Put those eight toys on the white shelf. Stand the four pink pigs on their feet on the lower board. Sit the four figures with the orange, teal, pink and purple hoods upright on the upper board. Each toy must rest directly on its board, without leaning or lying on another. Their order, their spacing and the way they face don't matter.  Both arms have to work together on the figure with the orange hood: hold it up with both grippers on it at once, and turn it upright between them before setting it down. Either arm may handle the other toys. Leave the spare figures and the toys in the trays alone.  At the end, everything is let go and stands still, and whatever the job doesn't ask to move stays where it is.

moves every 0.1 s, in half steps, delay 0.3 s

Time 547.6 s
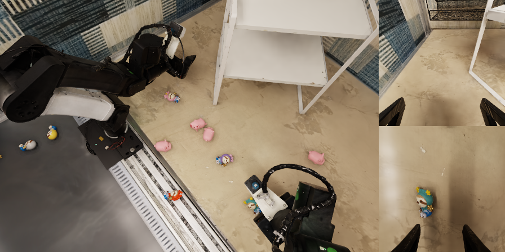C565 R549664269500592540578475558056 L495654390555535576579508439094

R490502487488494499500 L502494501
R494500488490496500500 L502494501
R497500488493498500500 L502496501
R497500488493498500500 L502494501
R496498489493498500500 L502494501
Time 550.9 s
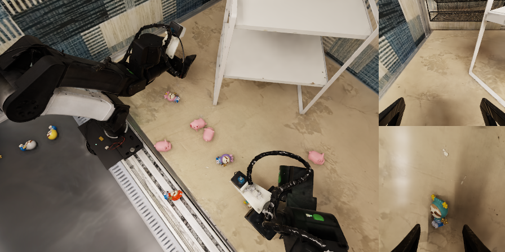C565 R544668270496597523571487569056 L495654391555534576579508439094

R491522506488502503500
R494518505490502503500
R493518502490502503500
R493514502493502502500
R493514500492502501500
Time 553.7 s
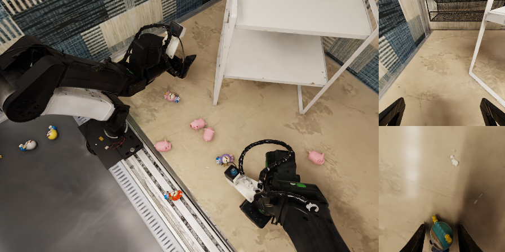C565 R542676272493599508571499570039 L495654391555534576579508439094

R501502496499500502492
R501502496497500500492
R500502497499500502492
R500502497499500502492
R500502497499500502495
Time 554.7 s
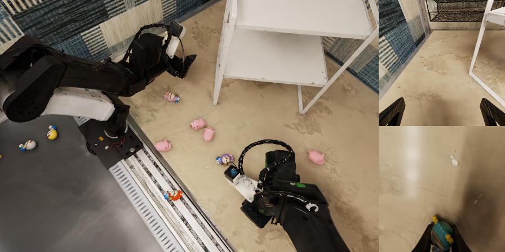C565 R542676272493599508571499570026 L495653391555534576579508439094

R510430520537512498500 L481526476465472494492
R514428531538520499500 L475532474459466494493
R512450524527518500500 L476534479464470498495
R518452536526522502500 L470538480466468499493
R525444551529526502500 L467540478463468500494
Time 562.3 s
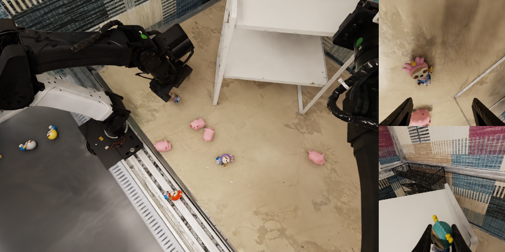C565 R580576346530511595594511469026 L493662358530593520563465569073

R500496497 L463518482491498516500
L464518481491498516500
L464518481491498516500
R503518512496500502500 L472520491493496512500
R505538526492500504500 L477524500497496508500
R507552538491500506500 L469538502494494515500
R508566543488500509500 L457552498488492523500
R503556532490500507500 L451556489485496526500
R501542526492500504500 L449560482483498532500
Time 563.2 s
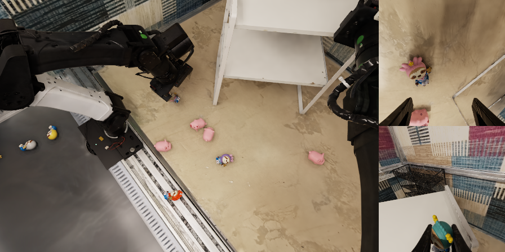C565 R580577348530511595594511468026 L494661360532592522561462570073

R498528519495498504500 L450558477482500534500
R497522518 L450558477481500536500
R497526518495498504500 L453550480482500531500
R496526515493498502500 L456540482484500528500
R495526514494498501500 L458534483485500526500
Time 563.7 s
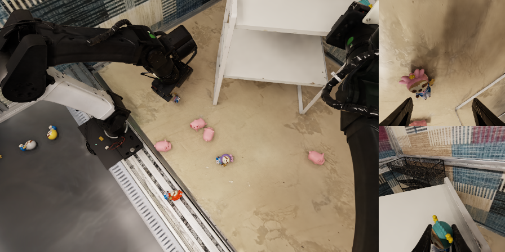C565 R582583352530515594594513468026 L492669360522596517562473574073

R496524512 L460530483485500526500
R494524511 L463528482485500526500
R494524511 L463528482485500526500
R496522509 L462524481488500523500
R494520508 L462518481490500520500
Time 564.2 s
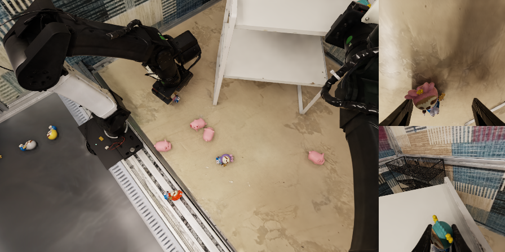C565 R582585353530516594594513468026 L491673360513598512564482575073

R494520508 L462512481490500517500
R494520508 L460512480490500517500
R494520508 L460512480491500518500
R494520508 L460512480491500518500
R494520508 L460512480490500517500
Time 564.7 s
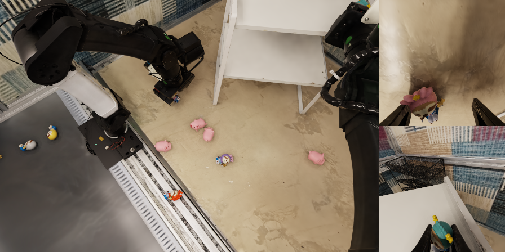C565 R582585353530516594594513468026 L491675361511599511564485575073

R495518506 L460512480490500517500
R498512503 L460512480491500518500
R500506500 L460512480491500518500
R500506500 L460512480491500518500
R500506500 L460512480490500517500
R500506500 L460512480490500517500
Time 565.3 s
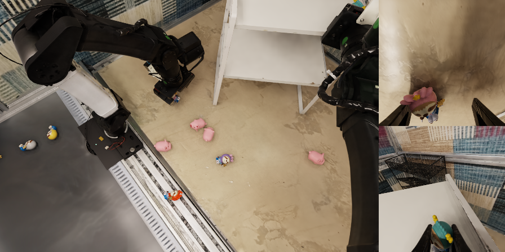C565 R581587354529517594594513468026 L491675361511599511564485575073

R500506500 L462512481491500516500
R500506500 L463512480491500516500
R500506500 L463512480491500516500
R500506500 L463512480491500516500
R500506500 L463512480491500516500
R500506500 L463512480491500516500
R500506500 L464510481491500516500
R500506500 L469510484492500514500
R500506500 L477508488494500511500
R500506500 L483508492497500508500
R500506500 L486506495498500506500
R500506500 L486506495
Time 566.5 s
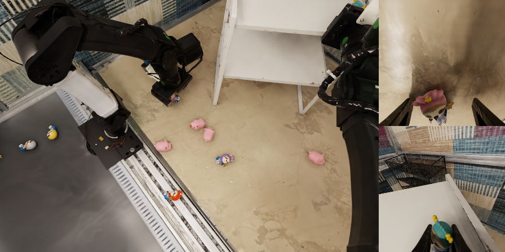C565 R581587354529517594594513468026 L488675359507599508565490576073

R500506500 L486506495
R500506500 L489504494
R500504500 L491504496
R500504500 L489504494
L486506495
L486506495
L486506495
L486506495
L486506495
L486506495
L489504494
L491502496
L494502498
L496500499
hold
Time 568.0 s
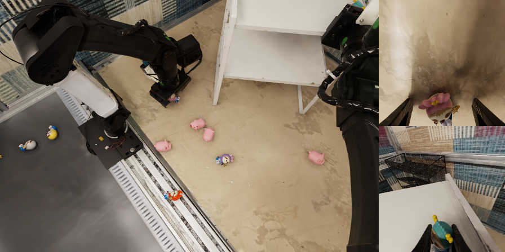C565 R581587354529518594594513468026 L487676358505600507565492576073

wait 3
R500502500
R500504500
R500504500
R500504500
R500504500499500502514 L502500501498500499495
R500504500499500502509 L502500501498500499495
R500504500499500502505 L502500501498500499492
L503500500498500499492
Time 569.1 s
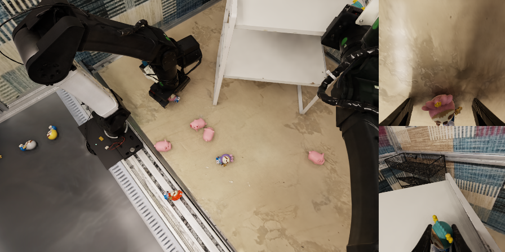C565 R581587354529518594594513468029 L486676358504600507565493576072

L503500500498500499492
L503500500498500499492
L504500498498500499492
L504500498498500499492
L504500498498500499492
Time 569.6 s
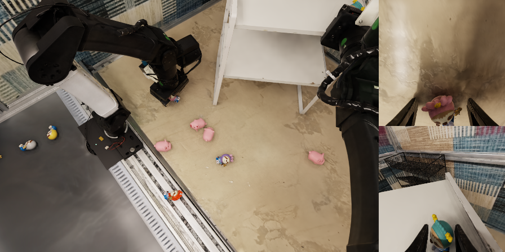C565 R581588354529518594594513468035 L486676358504600507565493576058

L504500498498500499492
L504500498498500499492
L504500498498500499492
L504500498498500499492
L502500497498500499492
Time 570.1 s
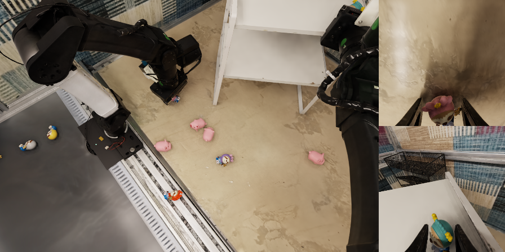C565 R581588354529519594594513468035 L486676358504600507565493576043

L504500498498500499495
L503500500498500499495
R498490489 L504492498502500494506
R494484478 L504484498506500489500
R490478457 L504468498513502480500
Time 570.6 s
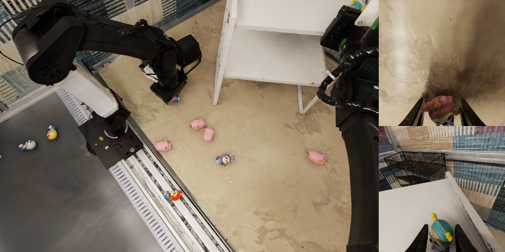C565 R581588354529519594594513468035 L486676358504600507565493576042

R484468438504500498500 L504458498518502473500
R482468417504496498500 L510446493522506471500
R487472408504492495500 L515442486525510474500
R496490412503484492500 L522444477526518482500
R506508422504478488500 L524448475527520490500
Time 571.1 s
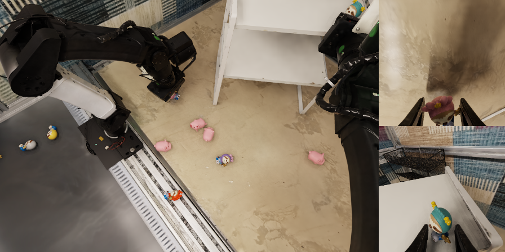C565 R580591349529522593594513468035 L486670358517598514563478574042

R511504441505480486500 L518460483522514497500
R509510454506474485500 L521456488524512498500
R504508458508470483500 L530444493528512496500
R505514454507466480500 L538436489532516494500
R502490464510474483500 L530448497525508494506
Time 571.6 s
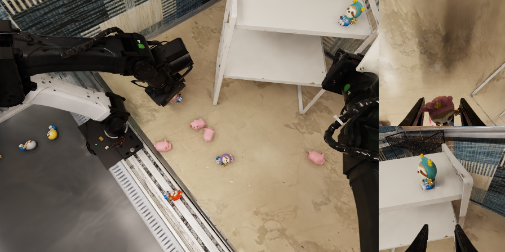C565 R581601335521529593596511475035 L489663351525594522573467560042

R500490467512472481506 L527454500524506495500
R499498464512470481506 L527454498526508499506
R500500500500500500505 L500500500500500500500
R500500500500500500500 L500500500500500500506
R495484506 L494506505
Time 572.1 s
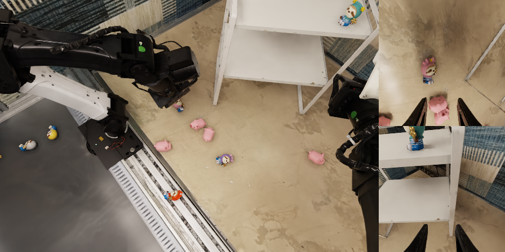C565 R584612329507532594599508490040 L494656347527591530581461545035

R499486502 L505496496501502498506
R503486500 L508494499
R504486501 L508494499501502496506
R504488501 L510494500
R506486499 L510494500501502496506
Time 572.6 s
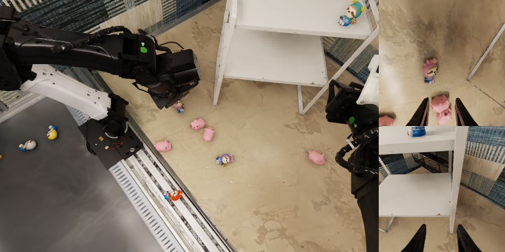C565 R584614329508533594599508489041 L493656347525592530581463545030

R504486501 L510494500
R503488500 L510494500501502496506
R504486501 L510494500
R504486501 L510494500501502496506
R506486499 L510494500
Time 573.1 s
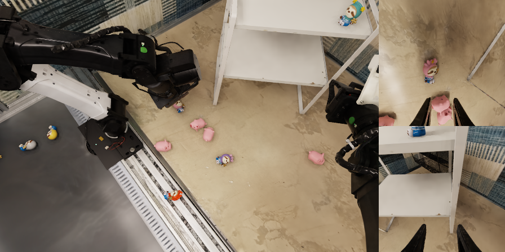C565 R584614329508533594599508489041 L493656346525592530581463545024

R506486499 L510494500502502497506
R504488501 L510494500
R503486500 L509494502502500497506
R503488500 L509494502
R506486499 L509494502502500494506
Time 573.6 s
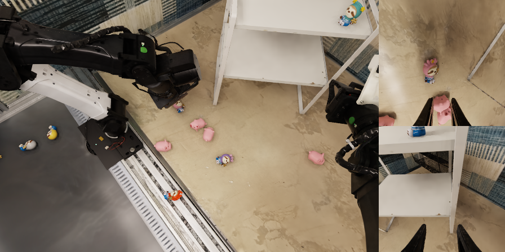C565 R584614329508533594599508489041 L493656346525592529581463545019

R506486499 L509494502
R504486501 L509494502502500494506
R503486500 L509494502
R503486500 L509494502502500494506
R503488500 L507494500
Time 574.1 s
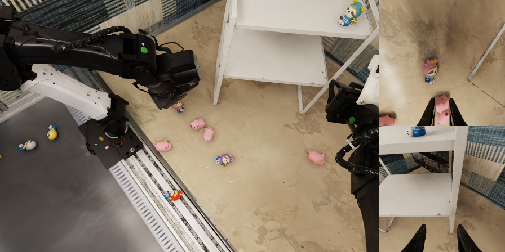C565 R584614329508533594599508489041 L493657346525592529581463545014

R506486499 L504496501501500498506
R504488501
R504486501 L500498503503500500506
R503486500
R504486501 L502498501503500500506
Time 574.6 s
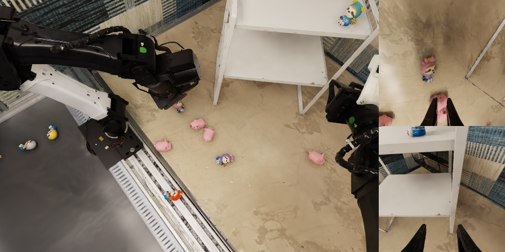C565 R584614329508533594599508489041 L494656346527592529581462545008

R504488501
R506486499 L502498504502500501506
R504486501 L501498506
R504486501 L501498506503498500506
R503486500 L502498504
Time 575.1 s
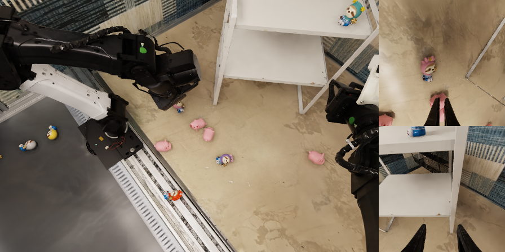C565 R584614329508533594599508489041 L494656346528592529581462544003

R506486499 L502498504502498501506
R504488501 L501498506
R504486501 L501498506
R503488500 L498500506
R504488501 L494502505500496503500
R506486499 L492504507
R504486501 L494504505
R503486500 L492504504
R503486500 L494504505
R506486499 L494504505
R504486501 L492504504
R504486501 L492504504
R503486500 L492504504
R504486501 L492504504
R504486501 L492504504
R504486501 L494504505
R504486501 L493504502
R503488500 L493504502
R503486500 L494502501
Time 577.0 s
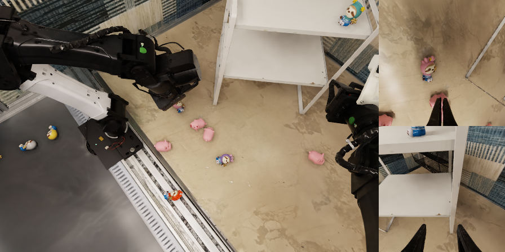C565 R584614329508533594599508489041 L494656346527592529581461545000

R503486500 L494502501
R503486500 L496502502
R503488500 L496502502
R502488501
R502488501 L496502502
R502488501
R502486501
R502488501
R500488500
R500488500
R502488501
R500488500
R500488500
R500490500
R500496500501500498500
R500500500
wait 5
R487508498500494500500 L500494503503504502514
R474514495500490497500 L501490506508508503506
R447528491498478496506 L503480510515516504500
R425534487499470494506 L505468514519524504500
R430516490502472494500 L507468510516522502500
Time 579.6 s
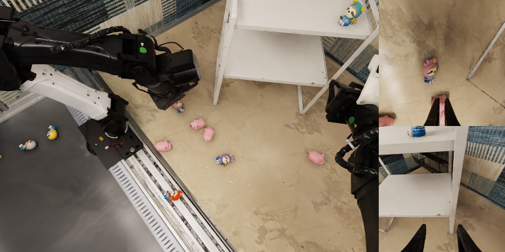C565 R584615329507534594599508489041 L492656347526592530581463544009

R423504490506468492506 L510460513517524500500
R418494489510466490506 L512456514520528500500
R411500486510464490500 L514452515521530498500
R402506484507460490507 L512450517523532500500
R402508484508460489507 L512448517524532501500
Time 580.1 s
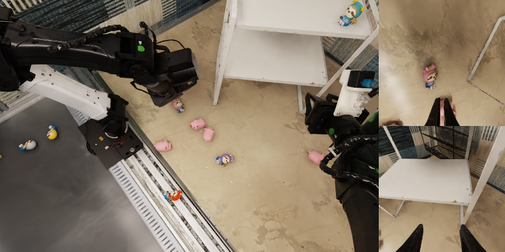C565 R573625327494538592600507503051 L492654349525590536587463531003

R406508482508462489500 L511448518524532501500
R404510481508460489506 L513448520526532502500
R404510481507460490506 L512448521527532500500
R407510481509460492500 L513448520527530500500
R406516479506460492500 L512446521526530499500
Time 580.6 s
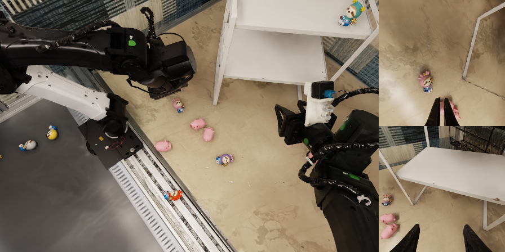C565 R557633325476539589597504525060 L492648352531586541592462510003

R406520479506460492500 L514442521526532499500
R407522481505460494500 L514444521526532499500
R408530479503460492500 L516442519526532499500
R408538479502460494500 L518442519528532499500
R410546477499462494500 L520440520527532498500
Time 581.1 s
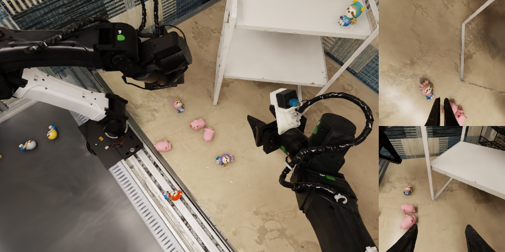C565 R540637323458539582589499546063 L491642355535581546593466489003

R408550476498460496500 L520438520528532496500
R408546476498460496500 L522436521528534493500
R411544479498462496500 L525434516528534493500
R411544476498460496500 L528434516526536492500
R409544475498460496500 L530432513526538492500
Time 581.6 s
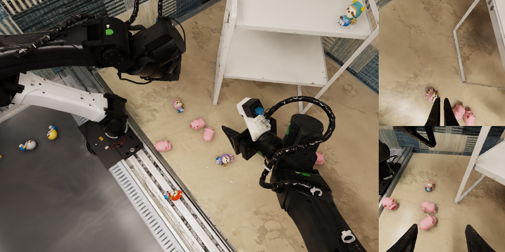C565 R524645320443541571577495564063 L490637358539577551591474469003

R411540476498462496500 L530432513524536491500
R410536477499460494500 L533432510524538491500
R410532480501460496500 L534428511526540489500
R416528482501462496500 L534428511526540489500
R423530480497464498500 L533426510526540489500
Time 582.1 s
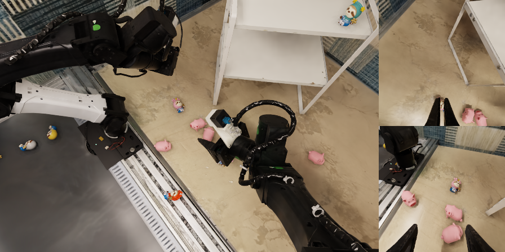C565 R508654317431545556560494579063 L490632362545572553586483452003

R434528478496468499500 L534424508527540488500
R443524480496472499500 L535424506525538486500
R452520477493476500500 L535428504524534485500
R466512479493482500500 L534436501518526483500
R470510480492484501500 L533436502518526483500
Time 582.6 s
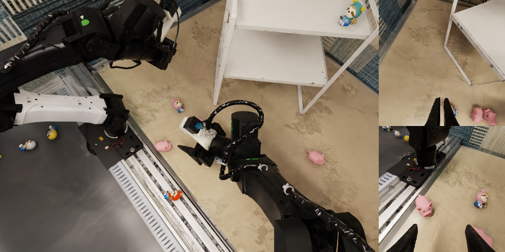C565 R495660316423547543544490589063 L490627365551568553577491436003

R472510481492486501500 L532434504518524483500
R472514481492484501500 L532430507519524482500
R470514480492484501500 L534428505520524480500
R474512481492486501500 L532432504519522482500
R479508482490488503500 L531432506519522482500
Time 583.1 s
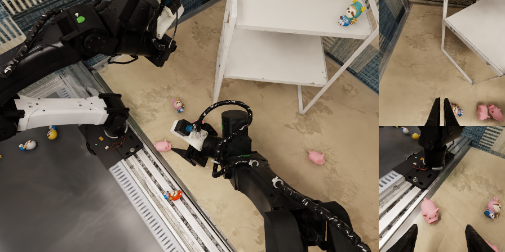C565 R490662315421548539538489592063 L490625366555567550570497428003

R483506482490490503500 L530428507522524481500
R488504483490492503500 L530432507519520482500
R488504483490492503500 L532436501517518480500
R488504483490492503500 L533440500514514481500
R488504483490492503500 L530442500513512480500
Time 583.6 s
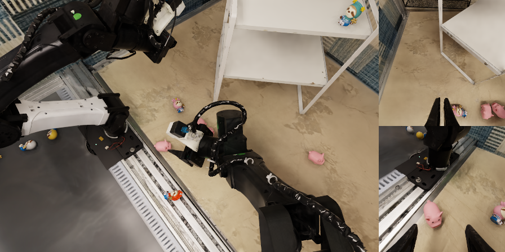C565 R488663315420548537536488593063 L490623367558565549565501424003

R488504483490492503500 L529442502513510480500
R488504483490492503500 L529442502511510478500
R489504484490494503500 L529442502511508478500
R494504488493496502500 L529442502511508478500
R498504493 L528442503511508478500
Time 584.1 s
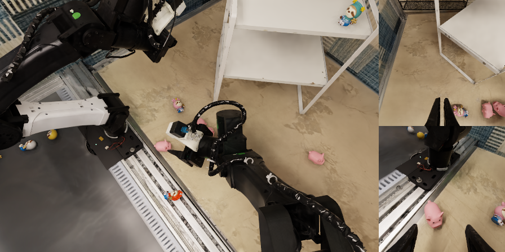C565 R488663314420548535534490593063 L490622367559565548562502422003

R498502496 L528442503511508478500
L528442503511508478500
L528442503513508480500
L528442503513508480500
L528442503513508480500
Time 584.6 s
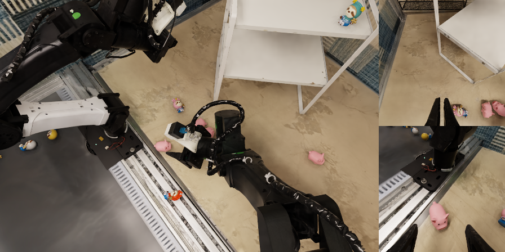C565 R487663313419548532533492594063 L491622367559565548562501422003

L526442505513508480500
L526442505513508480500
L525448504512506481500
L523456502509506484500
L520460503506506485500
L519460504506504485500
L520460503508506486500
L520462503508506486500
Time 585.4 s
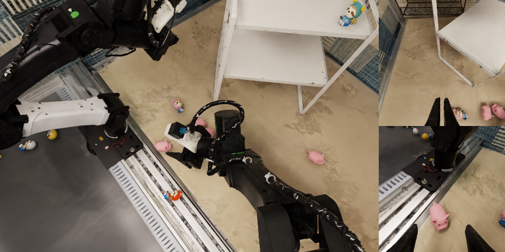C565 R487663313418548532533492594063 L492620367561562549561501421003

L519462502508504486500
L519462502508504486500
L518462503508504486500
R485514504498494499500 L518462503506504485500
R468524509497490498500 L518462503506504485500
R471520508498490496500 L518462503508504486500
R473518510500490497500 L519462502508504486500
R480514510501492496500 L520462503508504486500
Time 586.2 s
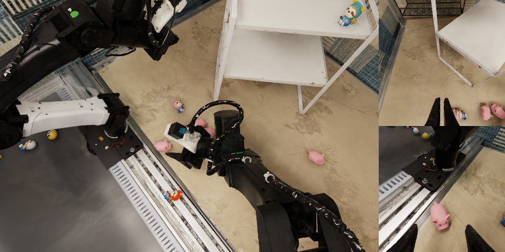C565 R485665313418549530531494595063 L492620367561562549561501421003

R482516514502492497500 L518462503508504486500
R483520510501492496500 L518462503506504485500
R487516508501494496500 L518462503506504485500
R490512507502494497500 L519462504508504486500
R492510507502496497500 L519462502508504486500
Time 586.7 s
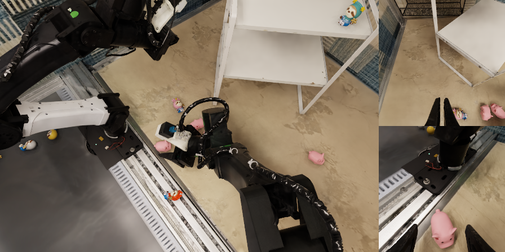C565 R480671314417551523525497597063 L492620367561562549561501421003

R495506506 L519462502508504486500
R495508506501498498500 L518462503508504486500
R494510508 L518462503506504485500
R496508509 L518462503506504485500
R497502508 L518462503508504486500
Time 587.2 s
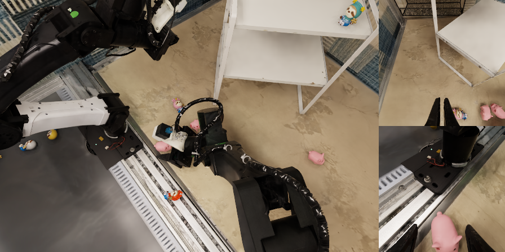C565 R478674314417553520523498597063 L492620367561562549561501421003

R497494510 L520462503508504486500
R497492510 L519462502508504486500
R499492512 L518462503508504486500
R499492512 L518462503506504485500
R499492512 L518462503506504485500
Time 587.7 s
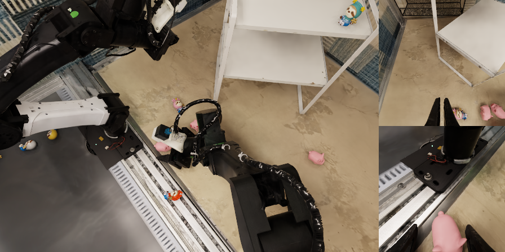C565 R478675314418553519523499597063 L492620367561562549561501421003

R499492512 L518462503508504486500
R499492512 L519462502508504486500
R500494510 L518462503508504486500
R500496507 L518462503508504486500
R502498504 L518462503506504485500
R500498503 L518462503508504486500
R500498503 L518462503508504486500
L520462503508504486500
R502498504 L518462503508504486500
R502498504 L518462503508504486500
L518462503506504485500
R500498503 L518462503508504486500
L518462503508504486500
L518462503508504486500
L519462504508504486500
L518462503508504486500
L518462503508504486500
L518462503508504486500
L518462503508504486500
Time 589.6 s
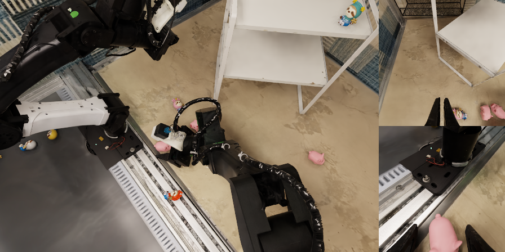C565 R477674315417553520522498597063 L492620367561562549561501421003

R502500501500500497495 L518462503508504486500
R502500501498500499495 L518462503508504486500
R502500501498500499492 L518462503508504486500
R502502501498500499492 L516466505507504488500
R502502501498500499492 L513476502504504491500
R502502501498500499492 L508488499502502494500
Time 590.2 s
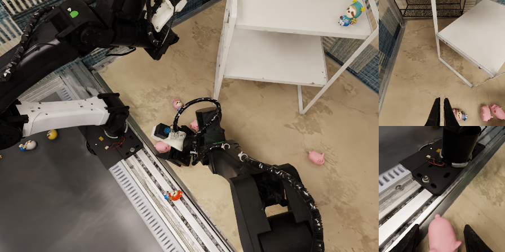C565 R477674315417552520522497598057 L492618367563560549561501421003

R502502501498500499492 L507496498
R502502501498500499492 L504498498
R502502501498500499492
R502502501496500499492
R502502501496500499492
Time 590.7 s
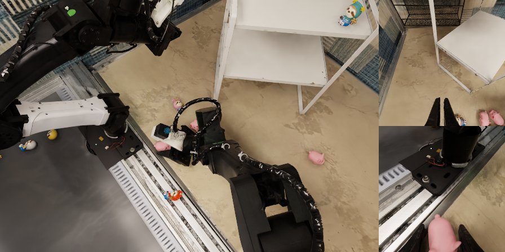C565 R477674315417552520522496598042 L494615368565557550560501420003

R501502498496502499492
R502506497496502499492
R504506495496502499492
R504506495496500499492
R504506495496500499492
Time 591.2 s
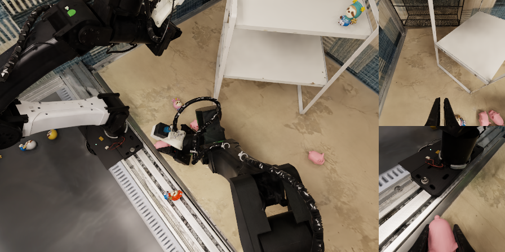C565 R477674316417552521521495598029 L494615368566556550560501420003

R504506495496500499495
R504506495496502499495
R504494495498502499506 L500508497493498500500
R504482495500502500500 L498514496488496499500
R508462499504504501500 L499526492480490497514
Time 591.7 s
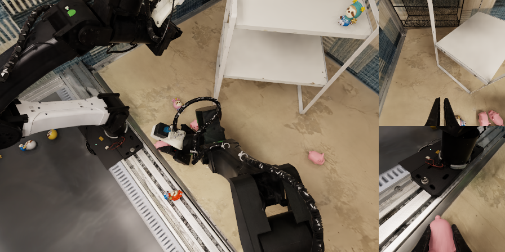C565 R477674316417552521521495598026 L494615368566556550560500420003

R516444502507508500500 L498538486470486497514
R533426510511520498500 L497554480461482498524
R548418519510530497500 L494570478452476501517
R568428529506542495500 L491582476448474503524
R584440541504550495500 L486586475445470507516
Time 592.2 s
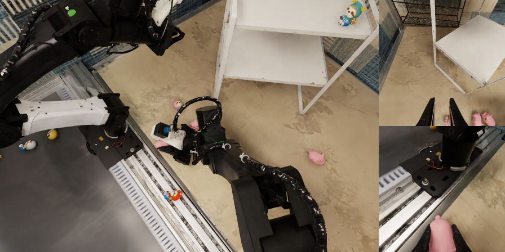C565 R478670316418552523523493597026 L495615366567557548564490424023

R572462534501542496500 L486570479458476506509
R573464532500544497500 L486568479460476507516
R578462533500546497500 L486570479460474507516
R568460529501542498500 L484564481464478511509
R578452533506544499500 L483568480463474512500
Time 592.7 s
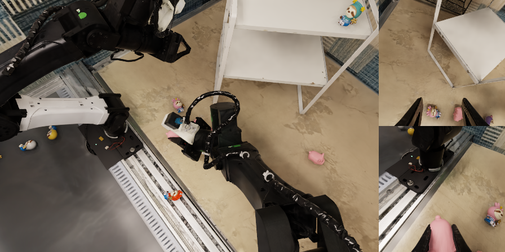C565 R489661320427554541543489590026 L495624363563566541572469438054

R585450533506548499500 L482570481462472511500
R577456527504544501500 L480566483466474512500
R583450529506546502500 L478570483465472514500
R587446530508548503500 L478568479465470514500
R581450525506544502500 L478566479469472514500
